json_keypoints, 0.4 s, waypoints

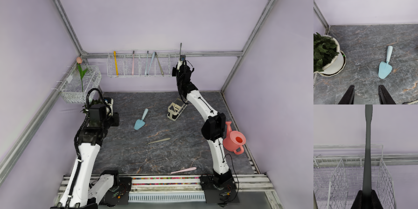R 643 -106 381, 100 -3 5, -3 -100 0, 13. L 301 292 284, 80 -3 -60, -4 -100 0, 35. Camera -114 54 884, 63 -1 -78, -1 -100 0
{"right": {"points": [522.7, -101.8, 375.7, 643.1, -89.0, 381.6, 642.0, -122.2, 381.4]}, "left": {"points": [204.9, 295.9, 356.1, 299.9, 264.5, 284.3, 302.2, 319.3, 284.4]}}

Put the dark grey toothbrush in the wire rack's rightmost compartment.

{"right": {"points": [536.6, -98.6, 353.6, 656.5, -84.0, 348.5, 656.6, -112.5, 349.0]}, "left": {"points": [205.0, 295.8, 356.2, 299.9, 263.9, 284.3, 302.2, 319.9, 284.4]}}
